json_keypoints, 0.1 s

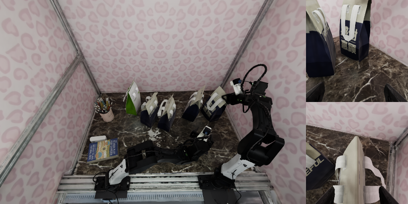R 445 -431 266, 76 22 -61, 28 -96 0, 59. L 237 -250 168, 79 -58 -20, -59 -80 -2, 81. Camera -110 57 893, 64 0 -77, -1 -100 -1
{"right": {"points": [354.4, -457.7, 339.4, 434.5, -393.1, 266.0, 456.3, -469.2, 265.6]}, "left": {"points": [142.4, -180.7, 191.8, 207.3, -290.9, 166.9, 267.5, -209.3, 169.1]}}

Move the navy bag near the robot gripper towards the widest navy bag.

{"right": {"points": [357.1, -455.7, 332.7, 438.1, -397.3, 257.6, 456.3, -464.7, 257.2]}, "left": {"points": [142.6, -180.6, 192.1, 207.6, -290.6, 167.4, 267.3, -209.9, 169.5]}}
